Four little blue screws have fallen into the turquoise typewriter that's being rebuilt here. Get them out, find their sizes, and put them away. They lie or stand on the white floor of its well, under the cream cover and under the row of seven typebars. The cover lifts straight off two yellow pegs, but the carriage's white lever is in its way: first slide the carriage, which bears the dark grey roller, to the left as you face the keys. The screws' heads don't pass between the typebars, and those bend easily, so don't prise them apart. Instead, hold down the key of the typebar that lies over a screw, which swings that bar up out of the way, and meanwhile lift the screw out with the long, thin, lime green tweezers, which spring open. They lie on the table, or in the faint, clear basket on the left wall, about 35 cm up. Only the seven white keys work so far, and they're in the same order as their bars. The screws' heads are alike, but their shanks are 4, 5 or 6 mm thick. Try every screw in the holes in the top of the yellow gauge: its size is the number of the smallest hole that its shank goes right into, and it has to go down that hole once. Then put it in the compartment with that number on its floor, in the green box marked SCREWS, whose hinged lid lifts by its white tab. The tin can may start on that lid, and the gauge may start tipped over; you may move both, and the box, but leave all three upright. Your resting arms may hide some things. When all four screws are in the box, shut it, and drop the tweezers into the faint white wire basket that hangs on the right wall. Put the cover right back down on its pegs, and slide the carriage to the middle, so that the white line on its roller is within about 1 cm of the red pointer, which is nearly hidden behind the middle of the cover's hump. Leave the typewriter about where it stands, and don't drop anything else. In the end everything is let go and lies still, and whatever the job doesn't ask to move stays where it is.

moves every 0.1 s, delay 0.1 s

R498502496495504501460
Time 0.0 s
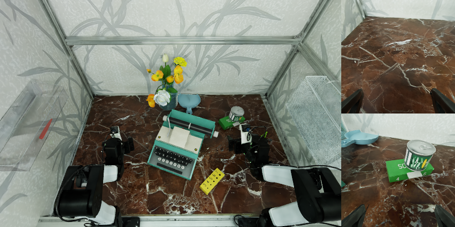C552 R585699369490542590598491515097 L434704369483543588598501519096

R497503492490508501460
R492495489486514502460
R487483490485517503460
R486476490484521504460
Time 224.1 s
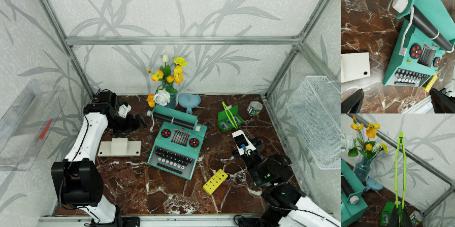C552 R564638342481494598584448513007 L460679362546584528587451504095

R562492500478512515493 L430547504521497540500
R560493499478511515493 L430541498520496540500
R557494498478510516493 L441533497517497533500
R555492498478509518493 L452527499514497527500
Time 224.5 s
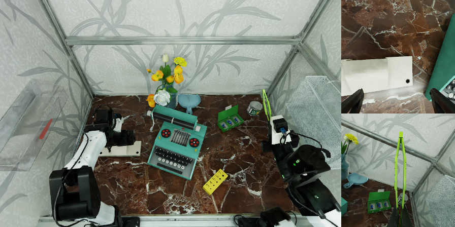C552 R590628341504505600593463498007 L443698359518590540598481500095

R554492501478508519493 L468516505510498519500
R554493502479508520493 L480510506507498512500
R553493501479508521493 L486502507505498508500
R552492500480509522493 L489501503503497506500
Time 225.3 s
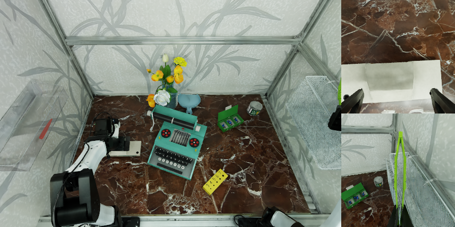C552 R638610342533538586594490468007 L435704360504587549600496498095

R523525499492502511493 L493504496499498503500
R514528500496499506493 L494500498
R507526501497498504493 L496500499
R505523501498498503493
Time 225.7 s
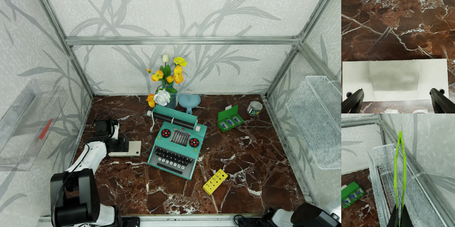C552 R648616342534548581593497463007 L433705359501587549600499500095

R502508502
R500501502
R499498502
R498499501
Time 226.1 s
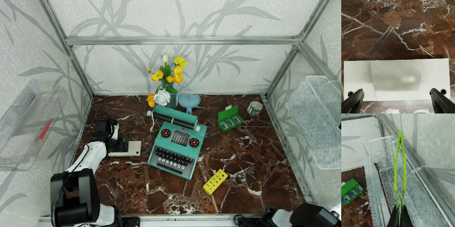C552 R649620342533550580593498463007 L433705359500587549600499500095

R499500501
R499501501
R499502501
R500502501
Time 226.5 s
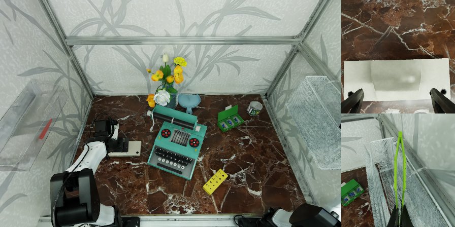C552 R649620342532549581593498464007 L433705359500587549600499500095

R500502501
hold
hold
R501501500500500500538 L500502503501499501500
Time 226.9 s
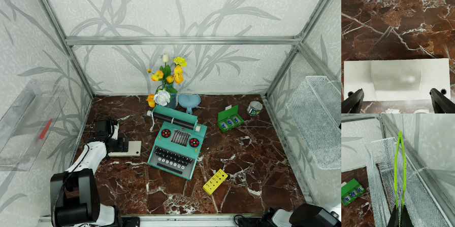C552 R649620342532549581593498465007 L433705359500587549600499500095

R501501501500500501538 L500505506
R501501501500500500526 L500512510
L500519513501498500500
R490500498499501501500 L500525512
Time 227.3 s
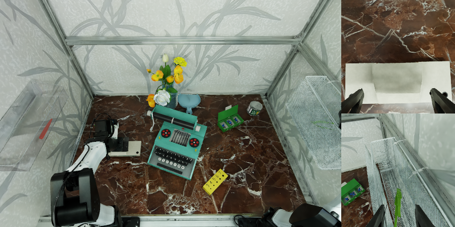C552 R649620342532549581594498465044 L432706361500586550600500501095

R479499494499502501500 L501526511
R461501495498501501460 L501519509
R445503497497499500460 L502514508
R444518510495495500477 L503510505
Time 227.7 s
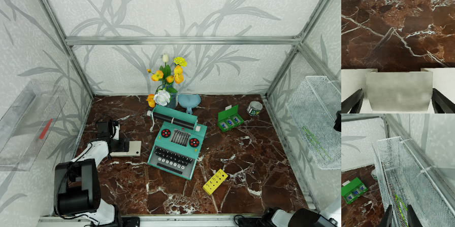C552 R641620343530549582595497467011 L432712363499587550600500502095

R454535520492493500500 L503508503
R465551531488491500500 L503507502
R471554539488490500500 L504508501
R472552542490488499500 L504508500497499499500
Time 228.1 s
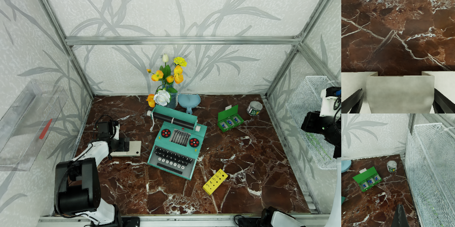C552 R622631350516557581598496483000 L432712364499586551600501502095

R471550543491486498500 L504508500497499499500
R471549543492484497500 L503506500
R470549544492483496500 L501502501
R470551544492481497500
